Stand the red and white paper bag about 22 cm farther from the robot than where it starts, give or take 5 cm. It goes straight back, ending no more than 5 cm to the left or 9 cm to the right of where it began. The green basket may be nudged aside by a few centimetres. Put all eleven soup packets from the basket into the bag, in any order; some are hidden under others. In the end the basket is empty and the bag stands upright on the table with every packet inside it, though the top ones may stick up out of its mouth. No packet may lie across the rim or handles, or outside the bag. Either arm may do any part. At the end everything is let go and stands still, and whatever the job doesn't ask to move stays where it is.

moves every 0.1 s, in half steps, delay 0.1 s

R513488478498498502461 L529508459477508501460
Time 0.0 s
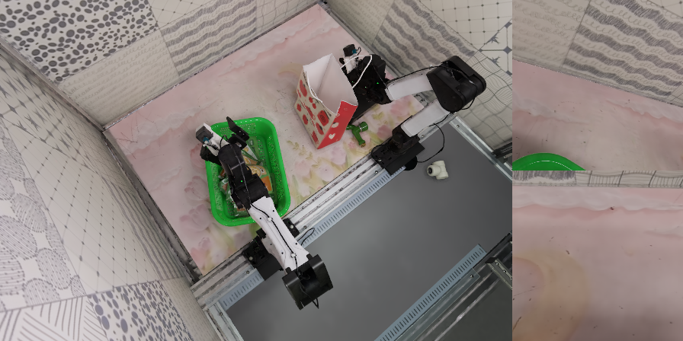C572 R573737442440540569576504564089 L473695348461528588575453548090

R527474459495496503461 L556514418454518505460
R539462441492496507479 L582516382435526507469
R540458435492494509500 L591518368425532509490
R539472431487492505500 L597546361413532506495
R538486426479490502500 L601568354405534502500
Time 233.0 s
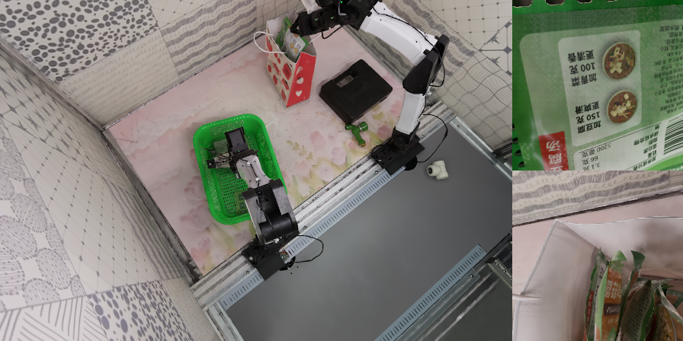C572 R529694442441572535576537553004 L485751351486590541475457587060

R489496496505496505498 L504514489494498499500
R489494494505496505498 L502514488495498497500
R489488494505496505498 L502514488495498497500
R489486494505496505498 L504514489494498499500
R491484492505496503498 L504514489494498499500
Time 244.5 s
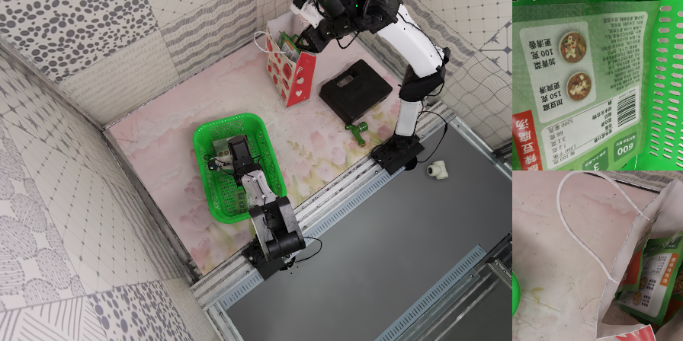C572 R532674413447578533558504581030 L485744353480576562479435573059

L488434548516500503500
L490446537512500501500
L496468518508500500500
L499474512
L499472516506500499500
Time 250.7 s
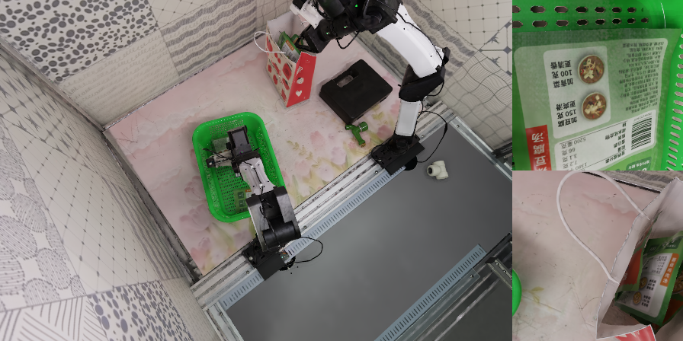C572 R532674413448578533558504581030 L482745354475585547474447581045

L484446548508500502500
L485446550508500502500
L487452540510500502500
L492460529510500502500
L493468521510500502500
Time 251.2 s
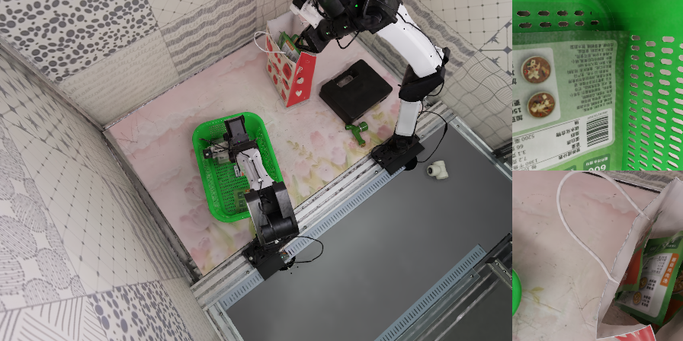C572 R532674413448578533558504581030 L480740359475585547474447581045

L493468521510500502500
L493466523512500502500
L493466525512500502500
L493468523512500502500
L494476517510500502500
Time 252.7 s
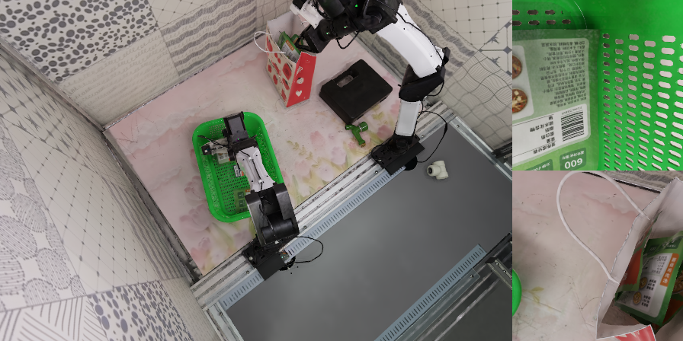C572 R532674413448578533558504581030 L480736362475583551474444579045

L511516470495502497510
L523530439489502494510
L532550419484504490506
L535568411478504489500
L523578438480504490500
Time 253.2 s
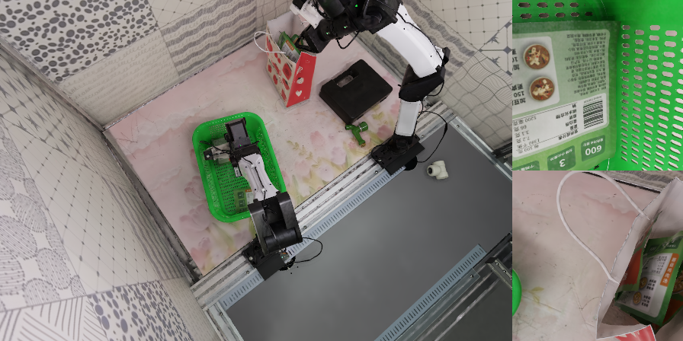C572 R532674413448578533558504581030 L482737356477583550475445580055

L512580464483502492500
L504568482489500496500
L502562492491500496500
L502552490493498496500
L502546488495498497500
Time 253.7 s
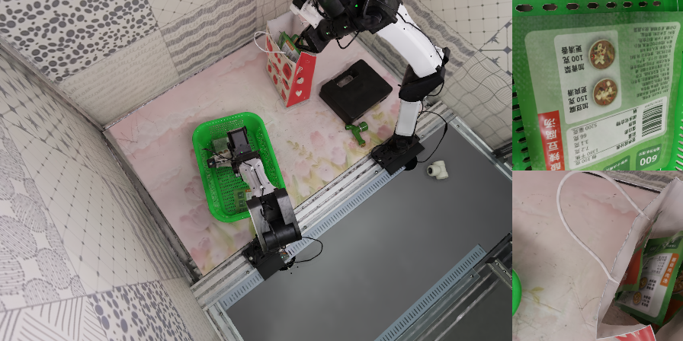C572 R532674413448578533558504581030 L484746352480586546475450583055

L503540484492498498500
L504536482493498496500
L504532482491498496500
L504532480491498496500
L504532480489498496500
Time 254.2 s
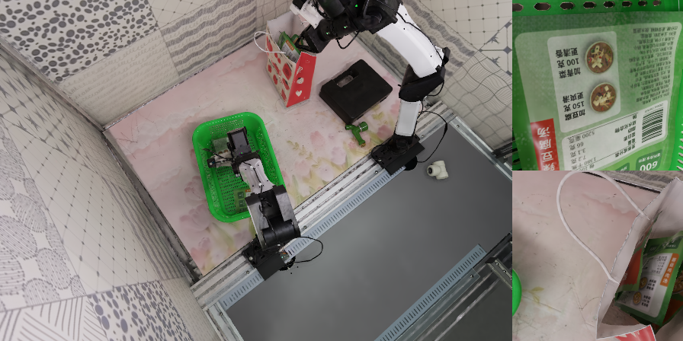C572 R532674413448578533558504581030 L484747353480586548475449582055

L504532480489498496500
L504528480491498496500
L501518484494498499500
L500508492
L499504494
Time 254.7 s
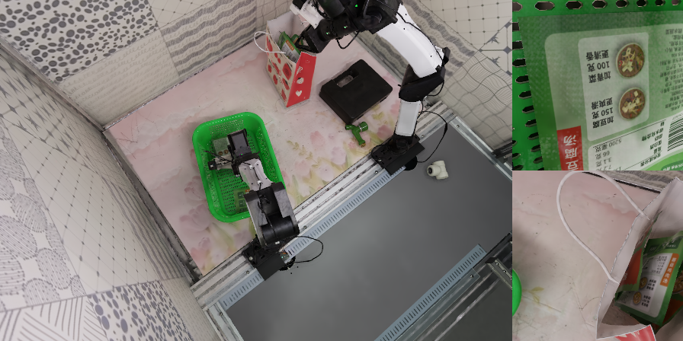C572 R532674413448578533558504581030 L484751351481588544475452584055

L499504494
L501504494
L501504494
L499506494
L501504494
L499504494
L501504494
L501504494
L501504494
L498502500
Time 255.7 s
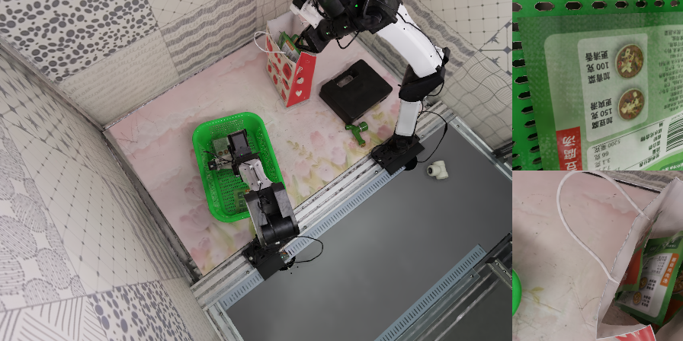C572 R532674413448578533558504581030 L484751351480587545474451583055

L495500503
L494500509
L493500513
L492500517
L492500519
L495500515
L498500512
L498500512
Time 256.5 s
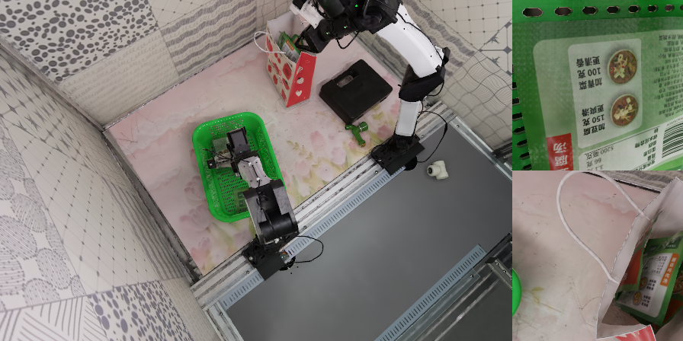C572 R532674413448578533558504581030 L483751353480588544474452584055

L498500512
L498500512
L498500512
L498500512
L498500512
L498500512
L498500512
L498500512
L498500512
L498500512
L497496514
L496494518
L496488520
L495482523
L493474525
L492466529
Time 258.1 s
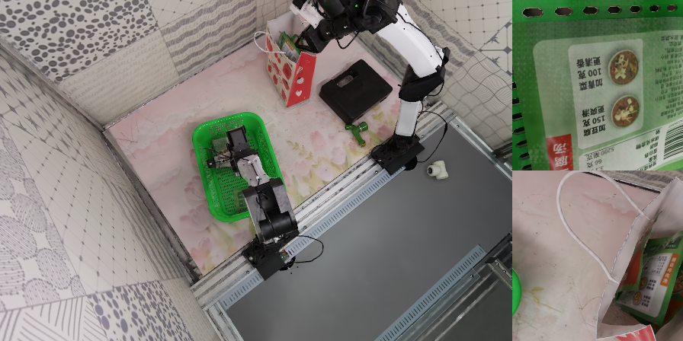C572 R532674413448578533558504581030 L483751353481589542473455585055

L491456533506502501500
L492450537508502502500
L492454537510502502500
L493460535512502502500
L493466535512502502500
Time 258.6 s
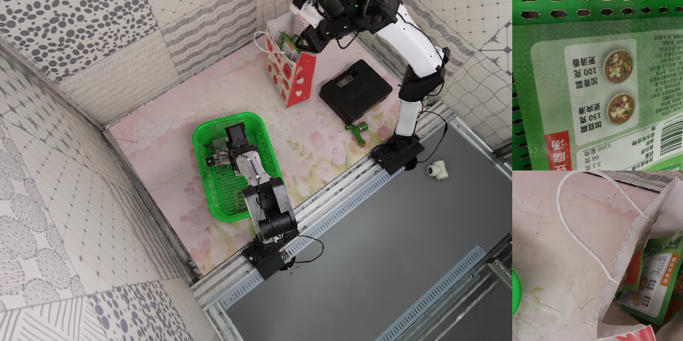C572 R532674413448578533558504581030 L483749353482591538473458587055

L493466533514502503500
L493468533514502503500
L493468533512502502500
L493470531512502502500
L497478522510502502500
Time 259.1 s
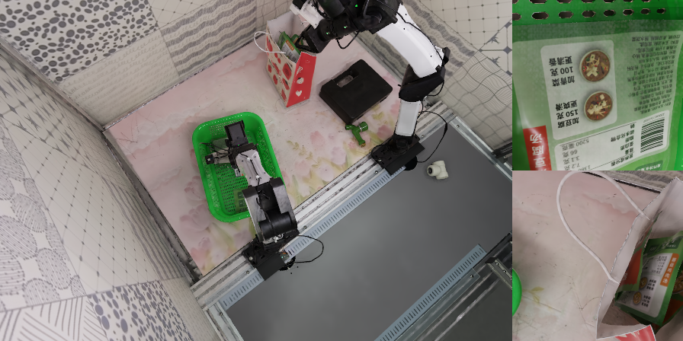C572 R532674413448578533558504581030 L482746355481589541473456585055

L502492511
L503498505
hold
hold
hold
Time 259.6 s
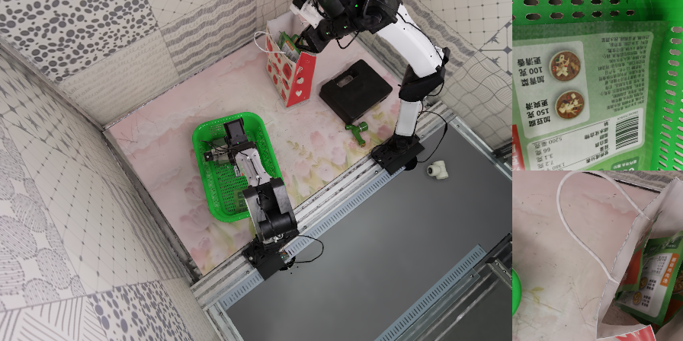C572 R532674413448578533558504581030 L482745357480588543474453584055

hold
hold
hold
L503488497499510504500
L502474498500520508500
L504474499501532513500
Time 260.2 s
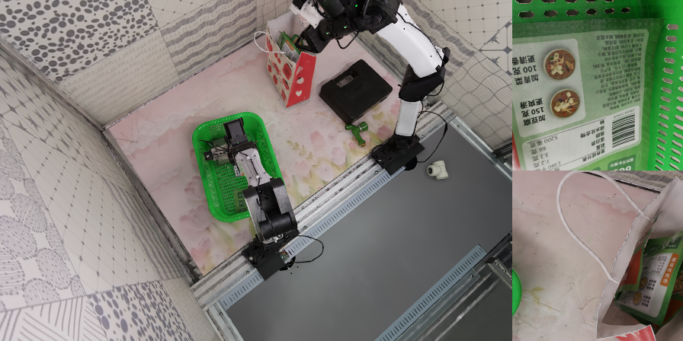C572 R532674413448578533558504581030 L482744358481588544476452584055

L506480501503542517500
L508492502502548519500
L506500499502552521500
L505500503504554521500
L505494507506554522500
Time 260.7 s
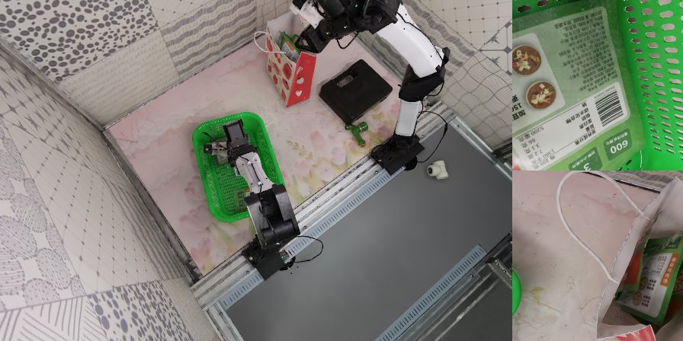C572 R532674413448578533558504581030 L483742357485585550502449586055

L506492511508554522500
L506492511510554522500
L506494511509556524500
L506494509509556524500
L506494511509556524500
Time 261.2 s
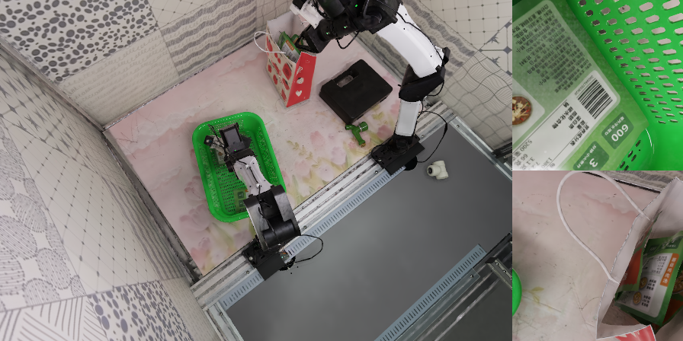C572 R532674413448578533558504581030 L484742357492582556534449579055

L506494511510556522500
L508496510510556522500
L508500510510556522500
L510504508508556522500
L510508508508556522500
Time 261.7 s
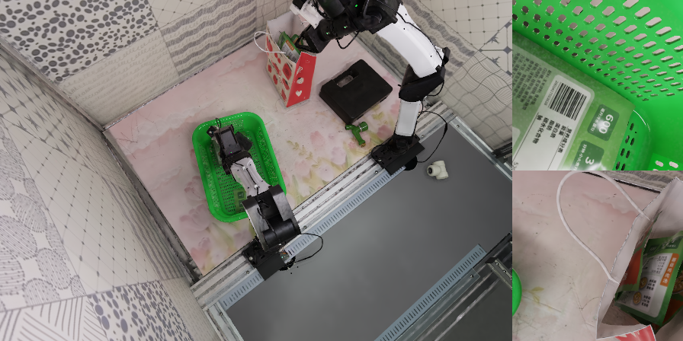C572 R532674413448578533558504581030 L484741357500579562563452561055

L510512508506556522500
L510510510508556522500
L510510512508558522500
L507508514510558521500
L505518515509546516500
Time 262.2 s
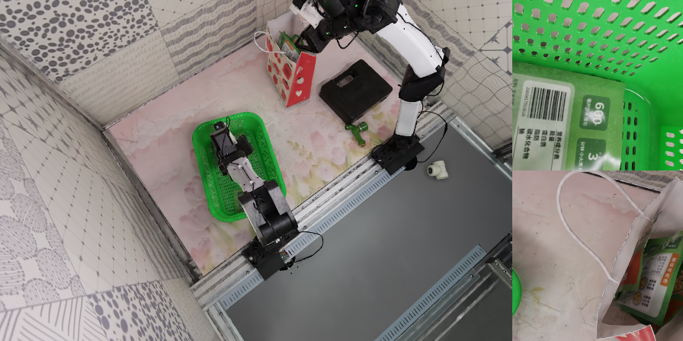C572 R532674413448578533558504581030 L485744357510578562584460536055

L504532511508534512500
L504536509505522507500
L502536509505514503500
L509524496504508501500
L518514483504504499500
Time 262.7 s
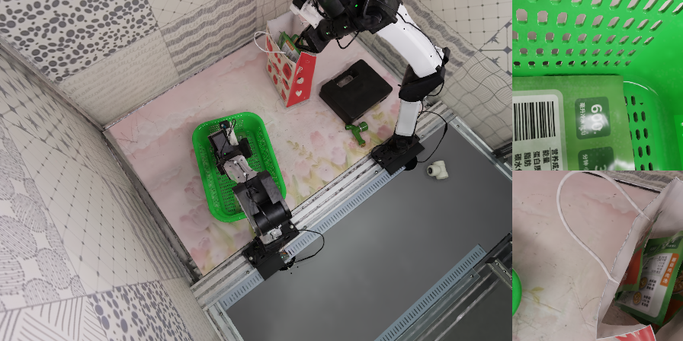C572 R532674413448578533558504581030 L485750358515578561591465521055

L525506477
L532504466
L534506464
L537506463
L538506465
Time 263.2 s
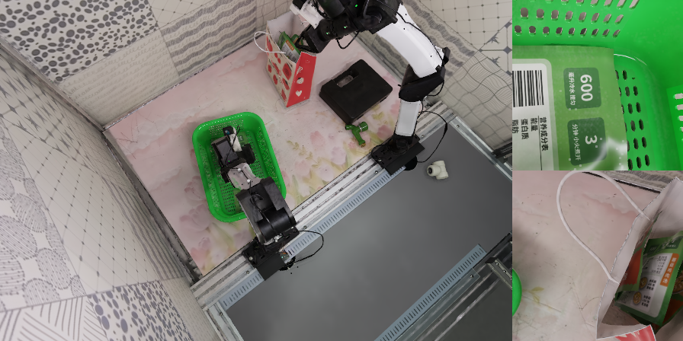C572 R532674413448578533558504581030 L488751353515576563592466519055

L538506465
L536504467
L533504468
L523502478
L512500490
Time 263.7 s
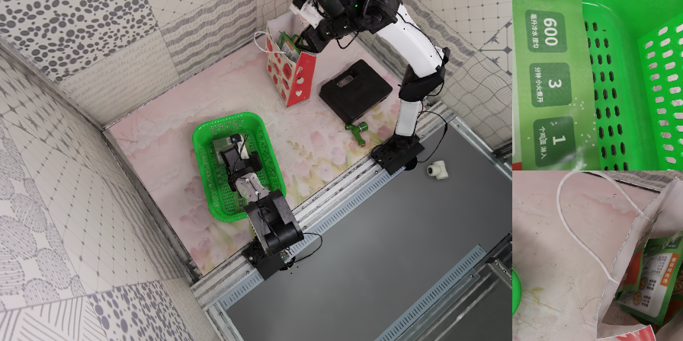C572 R532674413448578533558504581030 L495751346516576563592465518055

L503470497
L501442496
L470422498495502497500
L439416499493504494500
L416434490486508489500
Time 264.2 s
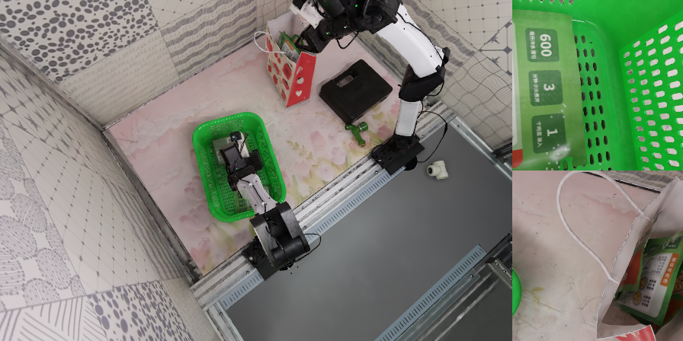C572 R532674413448578533558504581030 L492742347515576564592466519055

L419454479479512483500
L428464473478518479500
L432460473480520477500
L468474477486518481500
L504490480491516484500
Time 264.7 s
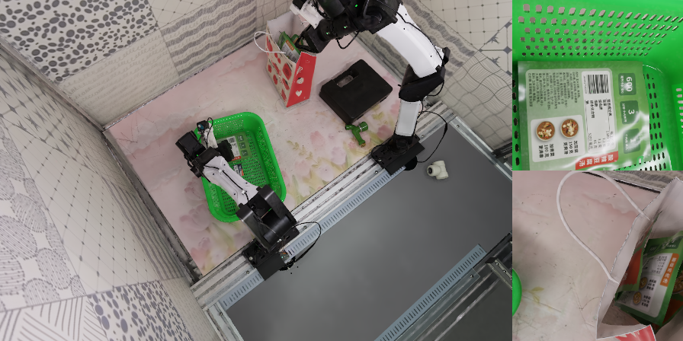C572 R532674413448578533558504581030 L468729347517580558591465522055

L531504480493514484500
L529504488495510487500
L519502496498506489500
L514500501500504492500
L510500502500504492500
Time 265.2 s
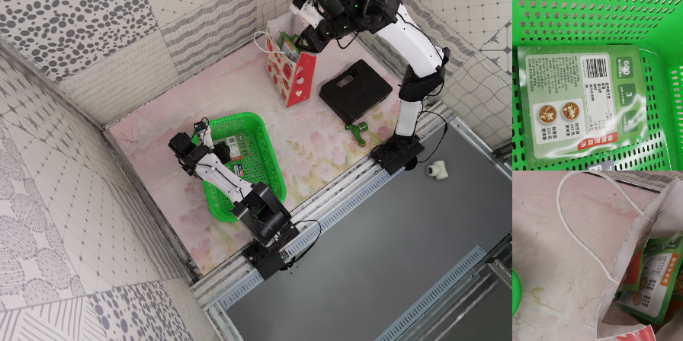C572 R532674413448578533558504581030 L469729344524581554590461519055

L505498503
L501496504
L500496502
hold
hold
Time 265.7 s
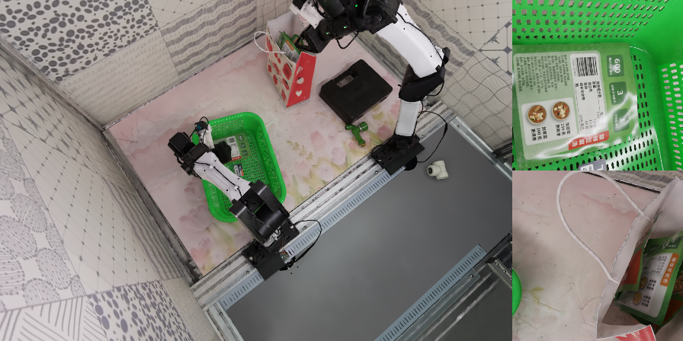C572 R532674413448578533558504581030 L470729344527580553589458517055

hold
L516520520505496505500
L534538540509494508500
L552556554512492511500
L546554561513486515500
L527546567519482518500
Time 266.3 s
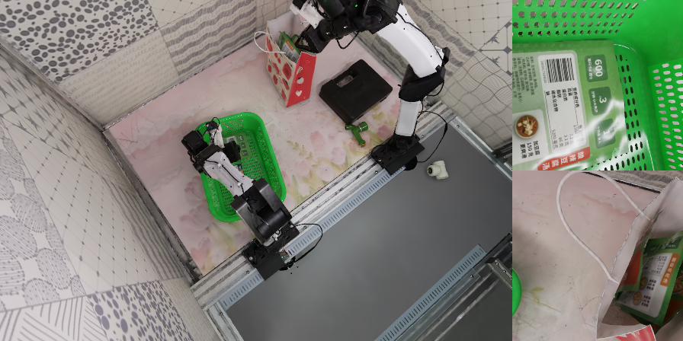C572 R532674413448578533558504581030 L479737348529580553589458514055

L516540569520480521500
L499540555519480518500
L487542540513482515500
L477542524510484510500
L478538516506488509500
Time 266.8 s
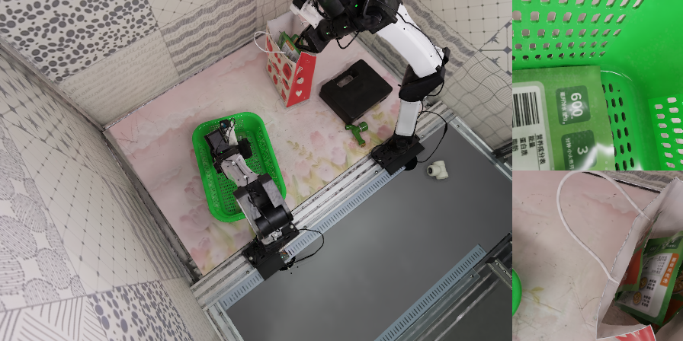C572 R532674413448578533558504581030 L486747357522577559591462516055

L483532511505490507500
L486530507505492507500
L489522504503492507500
L490516500501494506500
L493518496497494503500
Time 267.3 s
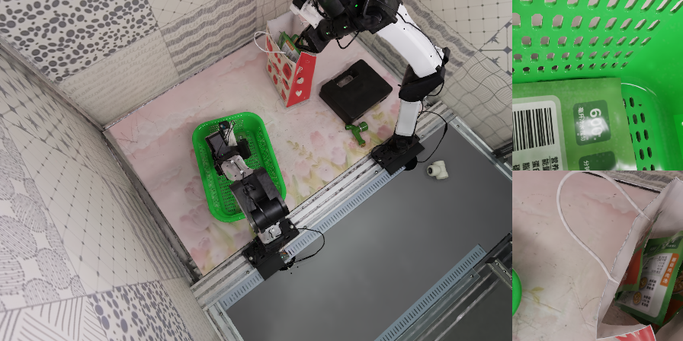C572 R532674413448578533558504581030 L485751359519576563592463516055

L493518494497494503500
L493516494497494503500
L495516493495494503500
L495516493495494503500
L496516491495494503500
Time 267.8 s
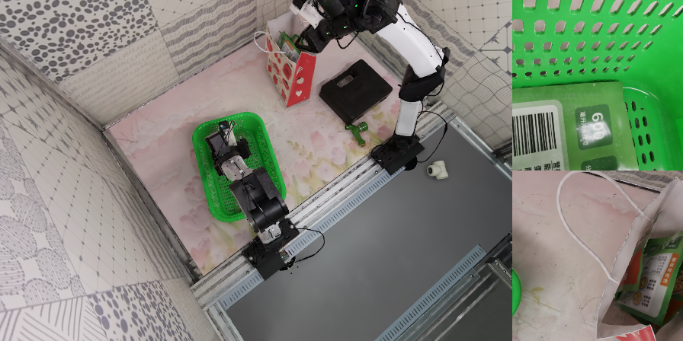C572 R532674413448578533558504581030 L484751359519575563592463516055

L498514491496496501500
L498514489494496501500
L500514490492496500500
L501514488492498500500
L501514488492498498500
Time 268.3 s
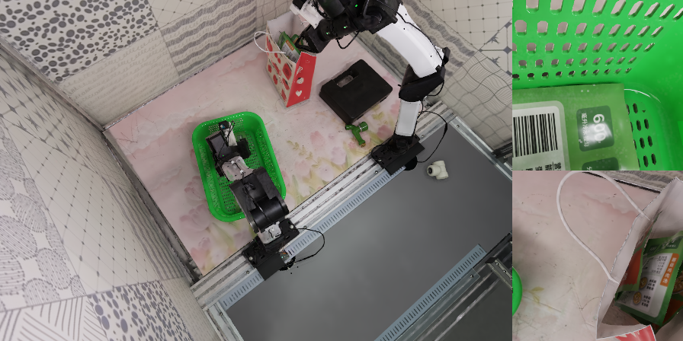C572 R532674413448578533558504581030 L484751360517574565592464517055

L501514488492498498500
L501514488492498498500
L506516483492498498500
L509516477492498498500
L516518471492498498500
L524516462490498498500
L531516458489498496500
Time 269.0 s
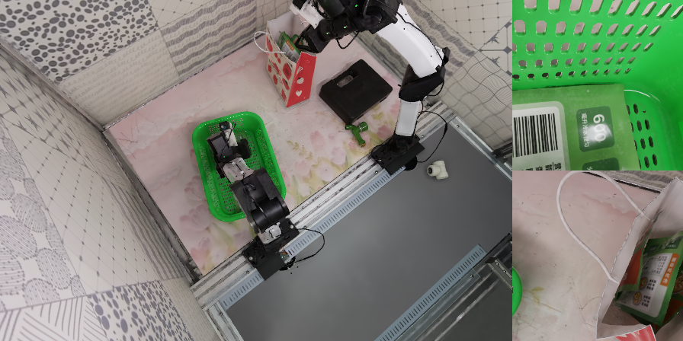C572 R532674413448578533558504581030 L484751359515573566593466516055

L537516451487498493500
L541516451488500489500
L545516450488500489500
L547516451488502487500
L549516451486502487500
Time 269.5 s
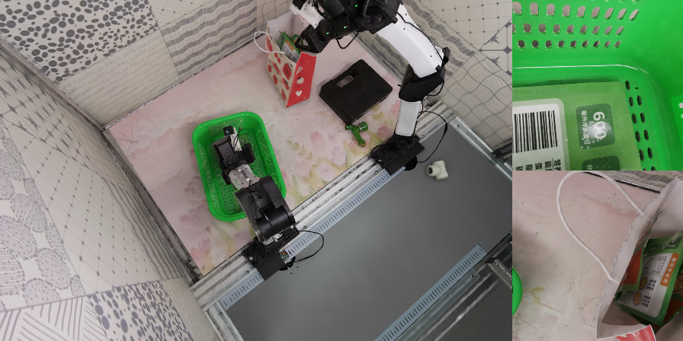C572 R532674413448578533558504581030 L487751355511573567594469518055

L549516451486502487500
L549516451486502487500
L542516458486502487500
L534516464487502485500
L527516471486502487500
